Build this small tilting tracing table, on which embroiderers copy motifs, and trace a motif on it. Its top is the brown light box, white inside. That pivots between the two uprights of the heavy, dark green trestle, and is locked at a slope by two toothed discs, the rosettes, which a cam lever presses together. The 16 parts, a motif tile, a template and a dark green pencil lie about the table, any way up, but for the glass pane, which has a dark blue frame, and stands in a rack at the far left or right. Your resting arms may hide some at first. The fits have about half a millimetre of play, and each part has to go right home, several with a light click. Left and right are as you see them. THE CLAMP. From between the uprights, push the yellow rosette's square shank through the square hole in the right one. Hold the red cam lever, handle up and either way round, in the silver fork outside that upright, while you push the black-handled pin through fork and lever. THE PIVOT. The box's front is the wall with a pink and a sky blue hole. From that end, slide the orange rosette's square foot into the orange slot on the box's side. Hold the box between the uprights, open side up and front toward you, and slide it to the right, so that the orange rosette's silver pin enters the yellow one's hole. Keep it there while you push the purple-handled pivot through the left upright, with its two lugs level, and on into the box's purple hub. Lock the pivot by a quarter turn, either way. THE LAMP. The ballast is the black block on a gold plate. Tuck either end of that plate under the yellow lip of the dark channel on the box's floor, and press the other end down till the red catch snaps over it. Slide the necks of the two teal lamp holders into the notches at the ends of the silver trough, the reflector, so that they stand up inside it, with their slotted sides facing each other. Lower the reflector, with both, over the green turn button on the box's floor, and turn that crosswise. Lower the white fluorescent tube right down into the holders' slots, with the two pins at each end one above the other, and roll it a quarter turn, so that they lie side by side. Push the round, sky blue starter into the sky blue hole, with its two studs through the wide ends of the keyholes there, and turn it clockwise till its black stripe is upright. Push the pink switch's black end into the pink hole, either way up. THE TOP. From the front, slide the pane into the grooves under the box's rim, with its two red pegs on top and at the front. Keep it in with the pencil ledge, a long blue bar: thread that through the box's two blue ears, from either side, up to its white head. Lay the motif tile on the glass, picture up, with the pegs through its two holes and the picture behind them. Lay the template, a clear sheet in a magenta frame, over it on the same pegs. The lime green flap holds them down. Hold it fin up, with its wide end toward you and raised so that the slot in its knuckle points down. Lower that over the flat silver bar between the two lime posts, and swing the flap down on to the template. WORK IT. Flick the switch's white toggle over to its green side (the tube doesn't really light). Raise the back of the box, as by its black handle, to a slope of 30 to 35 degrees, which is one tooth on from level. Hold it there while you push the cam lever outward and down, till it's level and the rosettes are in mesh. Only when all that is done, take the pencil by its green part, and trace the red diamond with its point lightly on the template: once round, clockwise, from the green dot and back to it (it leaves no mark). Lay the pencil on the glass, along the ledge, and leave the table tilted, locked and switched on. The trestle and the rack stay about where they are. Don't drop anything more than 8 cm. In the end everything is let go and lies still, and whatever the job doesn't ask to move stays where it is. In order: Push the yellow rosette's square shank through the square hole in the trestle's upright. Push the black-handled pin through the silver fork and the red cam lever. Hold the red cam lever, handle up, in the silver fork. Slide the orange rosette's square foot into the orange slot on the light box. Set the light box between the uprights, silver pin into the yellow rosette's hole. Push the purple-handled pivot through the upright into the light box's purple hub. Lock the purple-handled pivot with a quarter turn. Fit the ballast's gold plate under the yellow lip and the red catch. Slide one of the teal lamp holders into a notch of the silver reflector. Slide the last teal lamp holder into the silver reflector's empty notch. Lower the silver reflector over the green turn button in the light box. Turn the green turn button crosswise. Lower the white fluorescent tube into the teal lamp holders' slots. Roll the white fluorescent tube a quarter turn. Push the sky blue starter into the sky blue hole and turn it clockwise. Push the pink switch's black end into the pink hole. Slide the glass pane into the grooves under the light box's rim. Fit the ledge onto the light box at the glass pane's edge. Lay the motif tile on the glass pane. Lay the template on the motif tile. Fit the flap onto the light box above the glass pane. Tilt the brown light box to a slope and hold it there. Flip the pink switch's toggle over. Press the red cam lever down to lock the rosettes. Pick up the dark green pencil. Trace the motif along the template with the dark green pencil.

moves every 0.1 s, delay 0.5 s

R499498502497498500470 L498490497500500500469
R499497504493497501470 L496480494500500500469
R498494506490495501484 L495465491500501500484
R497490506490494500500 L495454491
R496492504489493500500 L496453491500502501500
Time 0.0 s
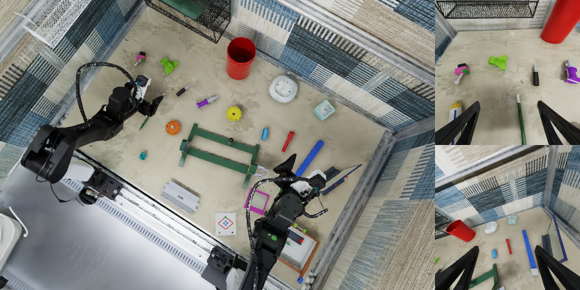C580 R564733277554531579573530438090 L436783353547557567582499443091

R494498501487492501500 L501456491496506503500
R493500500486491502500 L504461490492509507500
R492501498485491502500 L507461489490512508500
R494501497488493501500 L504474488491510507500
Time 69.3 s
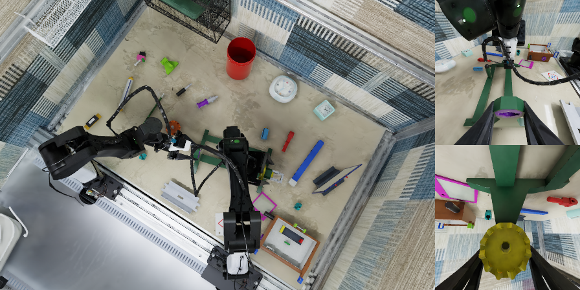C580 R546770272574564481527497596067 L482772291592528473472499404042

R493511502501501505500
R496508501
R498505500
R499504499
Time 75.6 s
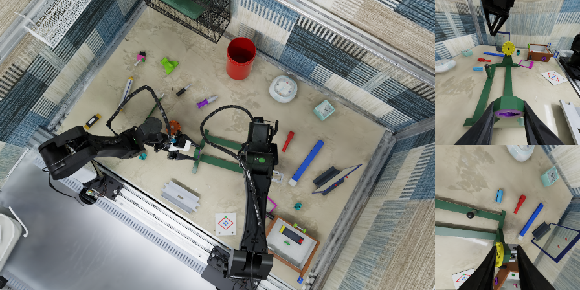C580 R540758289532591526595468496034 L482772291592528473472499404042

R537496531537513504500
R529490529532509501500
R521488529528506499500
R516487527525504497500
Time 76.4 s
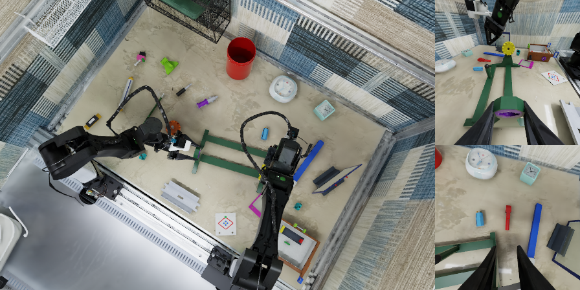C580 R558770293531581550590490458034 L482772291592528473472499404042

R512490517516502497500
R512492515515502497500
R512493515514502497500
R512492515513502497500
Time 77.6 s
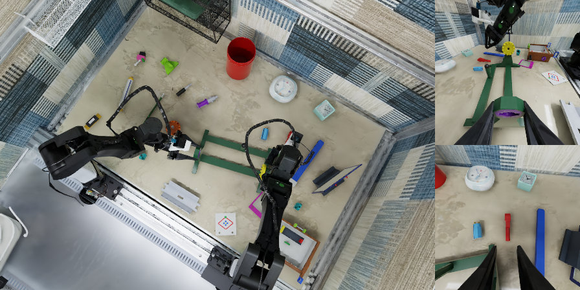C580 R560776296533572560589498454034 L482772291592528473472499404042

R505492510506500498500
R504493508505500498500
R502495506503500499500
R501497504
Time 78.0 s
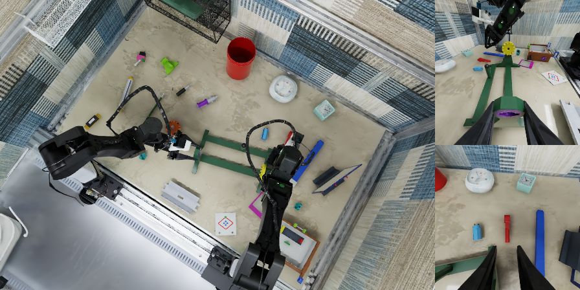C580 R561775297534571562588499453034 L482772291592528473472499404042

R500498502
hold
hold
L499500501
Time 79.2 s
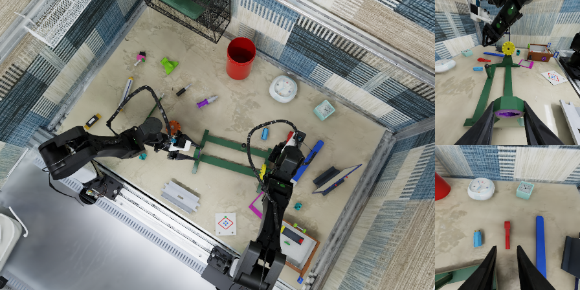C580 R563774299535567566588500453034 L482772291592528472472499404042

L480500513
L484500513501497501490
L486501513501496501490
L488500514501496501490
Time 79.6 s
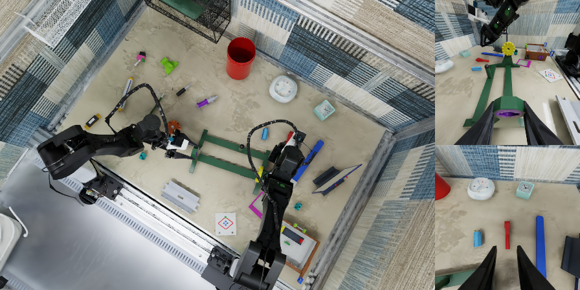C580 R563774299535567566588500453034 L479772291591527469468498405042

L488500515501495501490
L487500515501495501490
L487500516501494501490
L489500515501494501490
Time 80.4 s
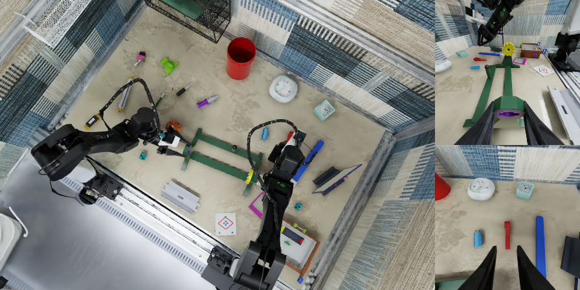C580 R563773299535567566588500453034 L472772293589526463462498407042

L496500514501493502490
L496500514501493502490
L496500514501493501490
L497500513501493501490
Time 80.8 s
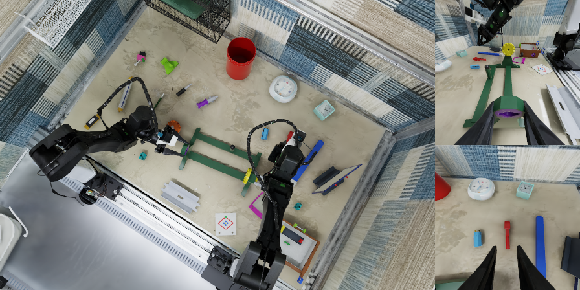C580 R563773299535567566588500453034 L471772293589526462462498408042

L499501512501493501490
L500501512502493501490
L502501511502494501490
L502501511502494501490
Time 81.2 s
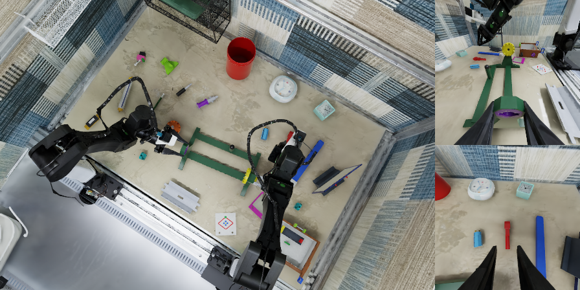C580 R563773299535567566588500453034 L470772294589526462461498408042

L502501511502494501490
L502501510502494501490
L503501510502495501490
L502501509502495501490
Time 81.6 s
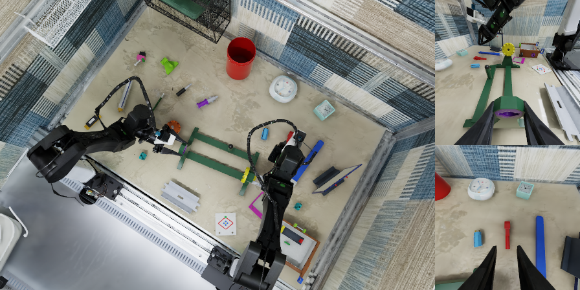C580 R563773299535567566588500453034 L469772294589526463462497407042

L503501509502496501490
L503501508502496501490
L503501508503496500490
L502501508503496500490
L502501508503496500490
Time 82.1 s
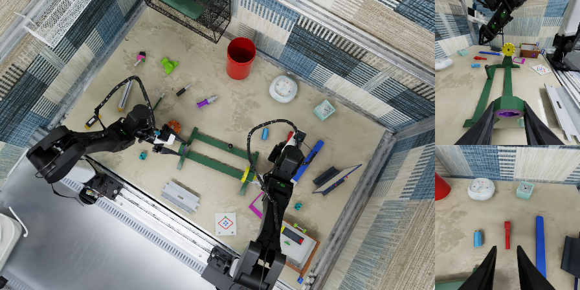C580 R563773299535567566588500453034 L469772294589526463463497407042

L502502507503496500490
L502502507503497500490
L502502506503497500490
L502502505503498500490
L502502505503498500490
L501502504503499500490
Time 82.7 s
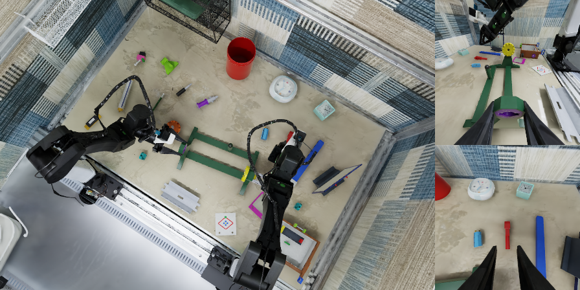C580 R563773299535567566588500453034 L469771295590526464464496407042

L501501502
hold
hold
hold
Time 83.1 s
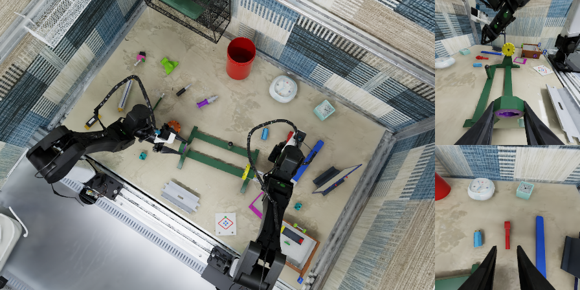C580 R563773299535567566588500453034 L469772295590526465465496406042

L501499498
L501499498
L501499498
L501499498
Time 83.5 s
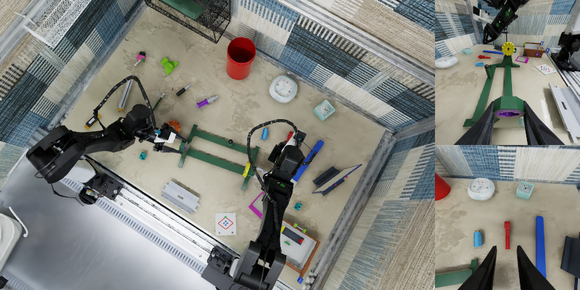C580 R563773299535567566588500453034 L470772296591527467467498406042

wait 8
L500499498
L500499498500501500516
L500499498500501500516
L500499498500501500515
L498499491501504498500
L498499491501505498500
L498499492501505498500
L498499492501504498500
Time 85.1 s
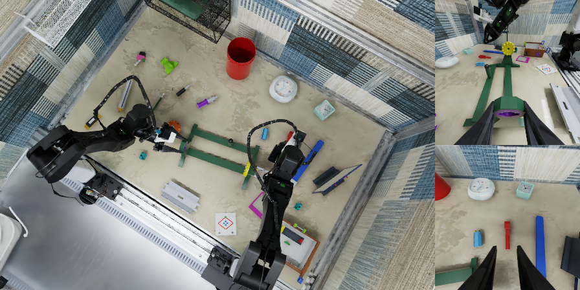C580 R563773299535567566588500453034 L470772299591528471470497405056

L498500492501504498500
L498500493501504498500
L498500493500503499500
L498501493499503499500
L498502493
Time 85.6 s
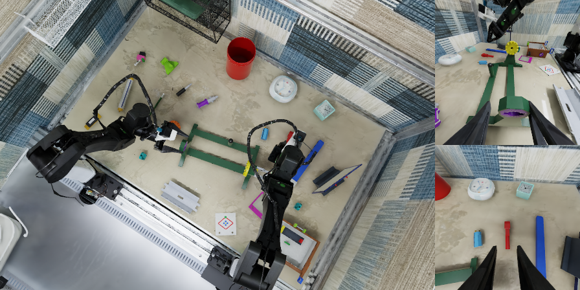C580 R563773299535567566588500453034 L470772299591528471470497405057

L498503493
L497504494498502502500
L497505494497501502500
L497505495497501503500
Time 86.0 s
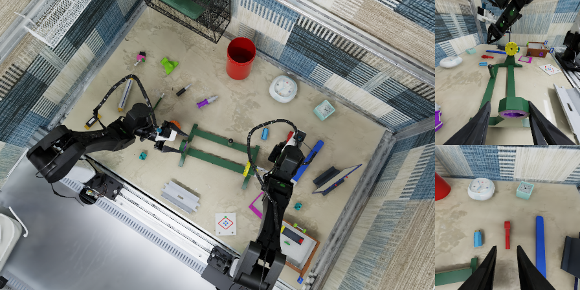C580 R563773299535567566588500453034 L470772299591528470469499405057

L498505496497501502500
L499503498
L499502499
L499502500
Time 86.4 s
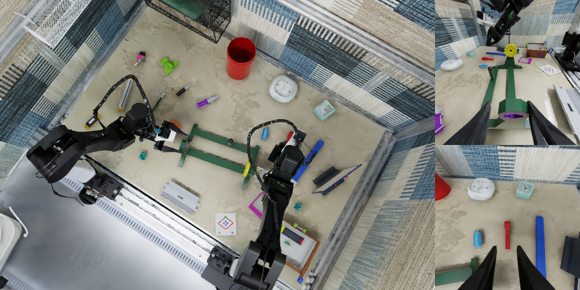C580 R563773299535567566588500453034 L470771298592526470468501405057

L499502500
hold
hold
hold
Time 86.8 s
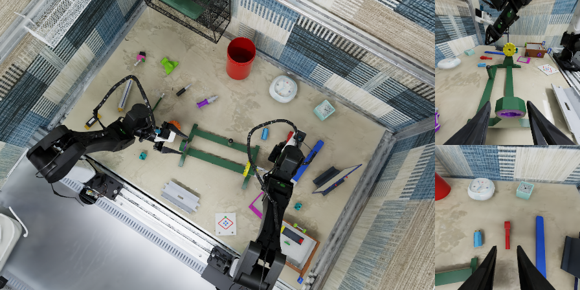C580 R563773299535567566588500453034 L470771297591527469468500405057

L492498503
L486496505
L484495506
L485492507502499500500
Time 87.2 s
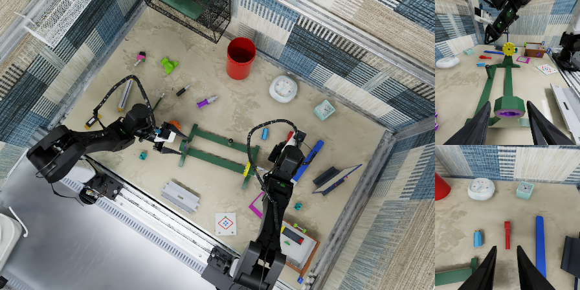C580 R563773299535567566588500453034 L470772297591527468467498405057

L488493506502499501500
L490494507
L492494508502499501500
L493493509
L495489510504499499500
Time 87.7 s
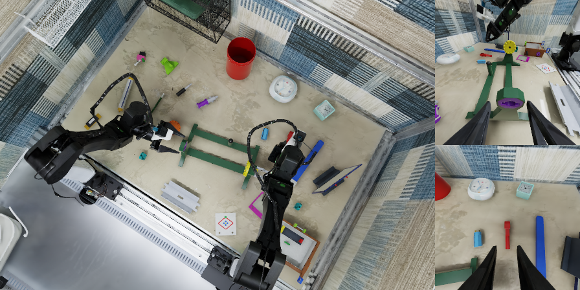C580 R563773300535567566588500453034 L466772299591528468468496405057

L495488511504499499500
L497487509504499498500
L499488507504499498500
L501489505504500497500
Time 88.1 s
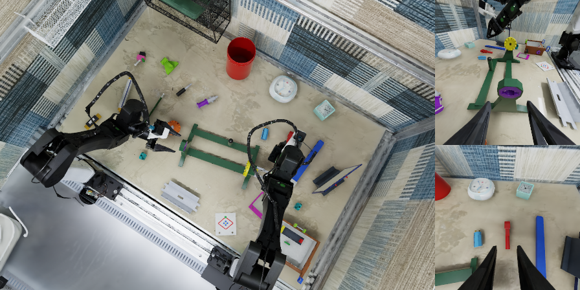C580 R563773300535567566588500453034 L462774300590531469470492405057

L501489505504500497500
L501489505504500497500
L502489505504500497500
L502489505504500497500
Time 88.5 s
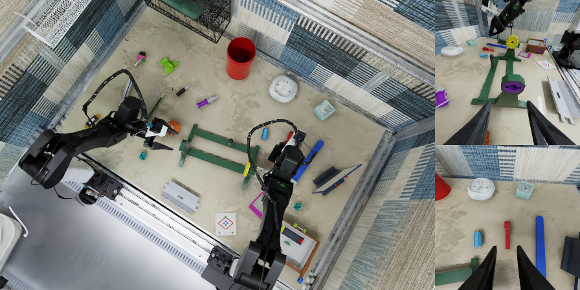C580 R563773300535567566588500453034 L461773301590532471472492404057

L502492504503500498500
L501496502
hold
hold
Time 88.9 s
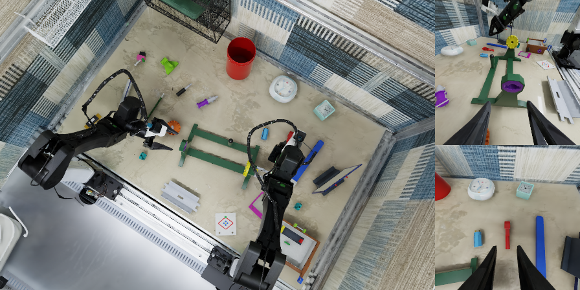C580 R563773300535567566588500453034 L461773302590532471472493404057

hold
L500503512499494505478
L500507524498489510478
L501511534497483515488
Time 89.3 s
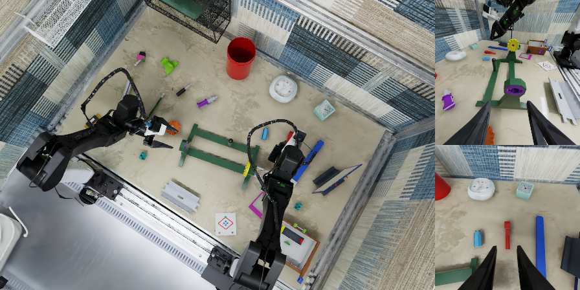C580 R563773300535567566588500453034 L461771303591531472471496404057

L500516538495480518500
L499522537493478520500
L497526537492476521500
L496529538492475522500
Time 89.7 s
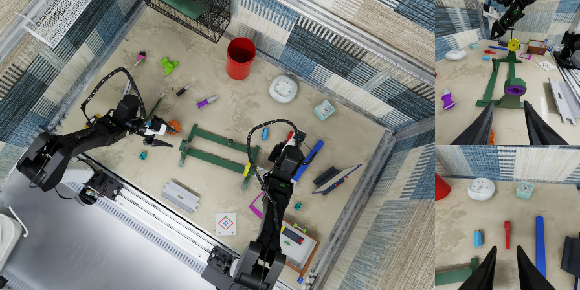C580 R563773300535567566588500453034 L461770305591533474474495404036

L495528538492475521500
L495527538493474520500
L494525537494474519500
L492524536495473519500
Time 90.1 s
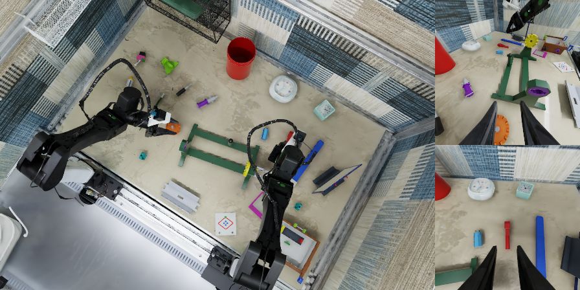C580 R563773300535567566588500453034 L462770314590542487489492401036

L491522537496473518500
L490521536497472518500
L489521536497472517500
L487520535498472516500
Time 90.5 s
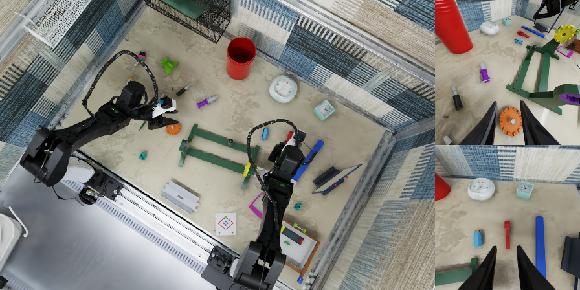C580 R563773300535567566588500453034 L462775327581558505516487402036

L486518533499474515500
L488516526499478512500
L491517521499482510500
L494519517500486508500
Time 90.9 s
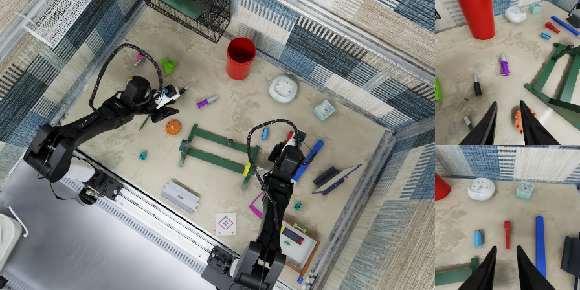C580 R563773300535567566588500453034 L460778337569569521539489409036

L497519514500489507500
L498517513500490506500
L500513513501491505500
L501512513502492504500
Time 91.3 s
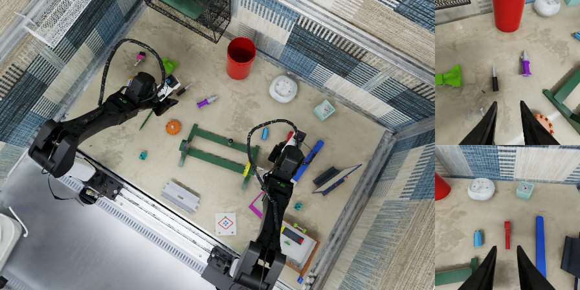C580 R563773300535567566588500453034 L458779346557575534557493418036

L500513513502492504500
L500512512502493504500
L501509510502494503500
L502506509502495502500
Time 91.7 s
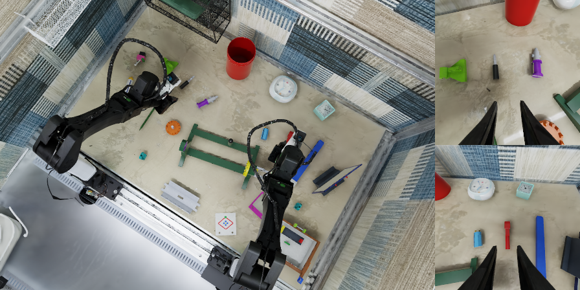C580 R563773300535567566588500453034 L457783348551578536563495422036

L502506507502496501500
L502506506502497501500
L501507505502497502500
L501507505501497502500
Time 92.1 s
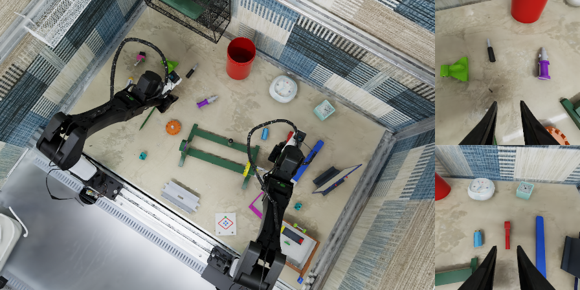C580 R563773300535567566588500453034 L457785350548579538566496425036

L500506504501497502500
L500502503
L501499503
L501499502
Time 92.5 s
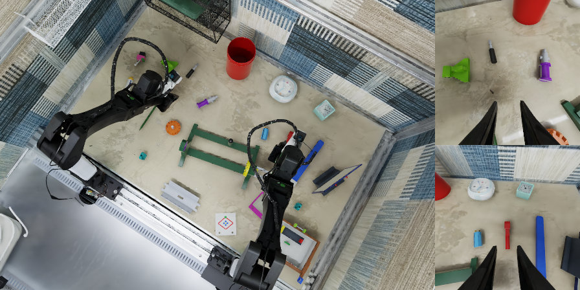C580 R563773300535567566588500453034 L457785351547579539567497426036

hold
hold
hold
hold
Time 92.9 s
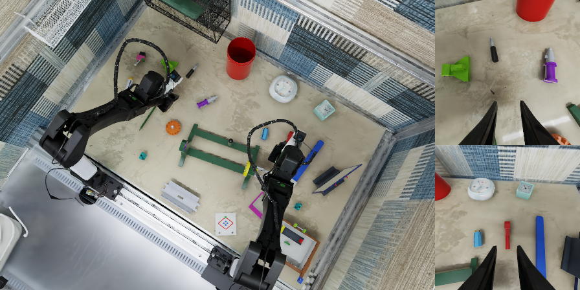C580 R563773300535567566588500453034 L457787351545580540569499427036

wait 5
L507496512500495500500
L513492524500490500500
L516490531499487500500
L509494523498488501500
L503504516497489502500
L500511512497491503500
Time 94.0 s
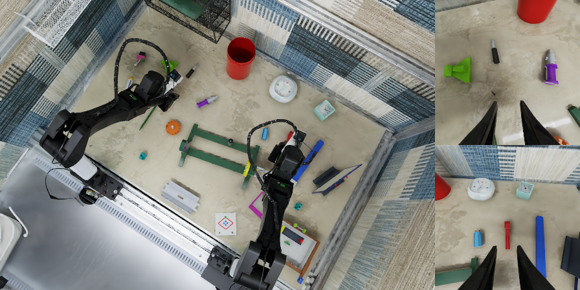C580 R563773300535567566588500453034 L458786352544579541569499428036

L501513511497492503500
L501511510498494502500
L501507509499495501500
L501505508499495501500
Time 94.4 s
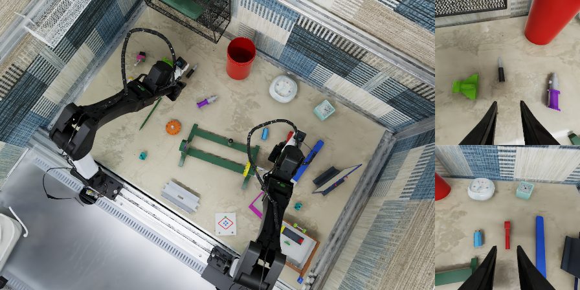C580 R563773300535567566588500453034 L464782362542577547576498435036

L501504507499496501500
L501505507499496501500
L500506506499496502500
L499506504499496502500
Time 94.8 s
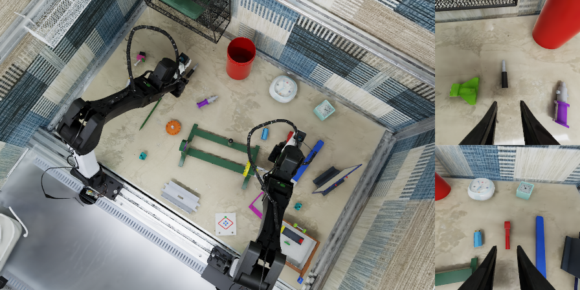C580 R563773300535567566588500453034 L466785366539579548580498440036

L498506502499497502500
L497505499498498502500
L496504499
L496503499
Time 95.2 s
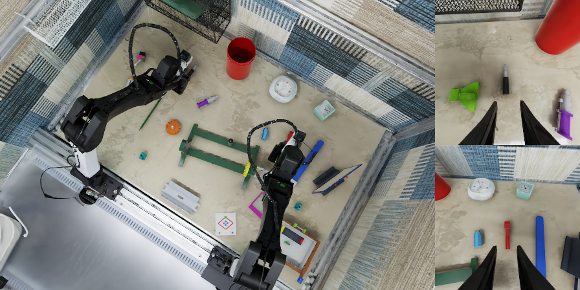C580 R563773300535567566588500453034 L468785370537578550582498442036

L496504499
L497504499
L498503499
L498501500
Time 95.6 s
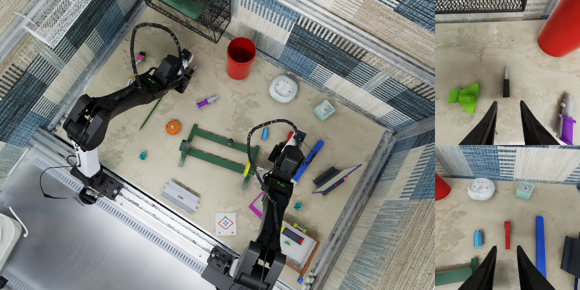C580 R563773300535567566588500453034 L468785370537578550583498444036

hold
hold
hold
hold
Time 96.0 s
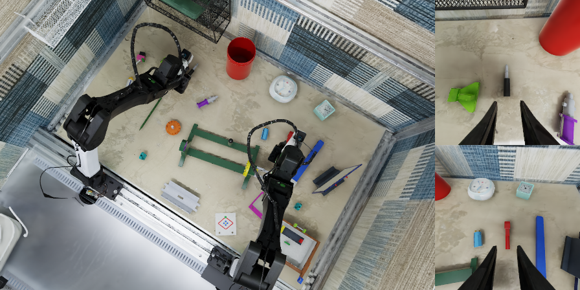C580 R563773300535567566588500453034 L468786370535579550583498444036

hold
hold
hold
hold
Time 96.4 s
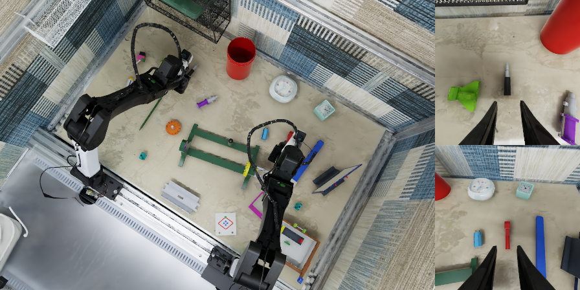C580 R563773300535567566588500453034 L467787370535580549583498444036

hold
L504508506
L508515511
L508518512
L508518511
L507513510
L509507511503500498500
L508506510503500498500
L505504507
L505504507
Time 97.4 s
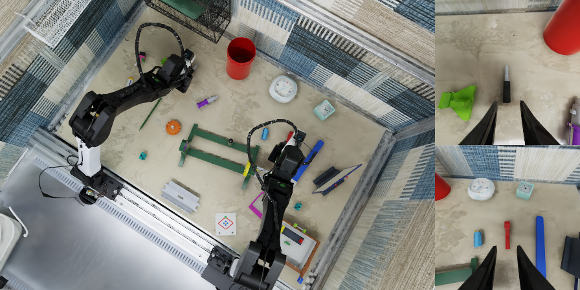C580 R563773300535567566588500453034 L469792372533581548583499444036

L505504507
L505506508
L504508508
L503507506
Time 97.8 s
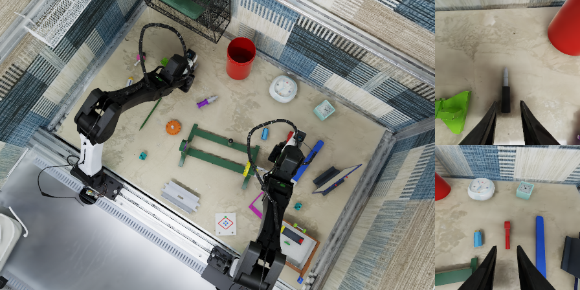C580 R563773300535567566588500453034 L471795374534580549583499445036

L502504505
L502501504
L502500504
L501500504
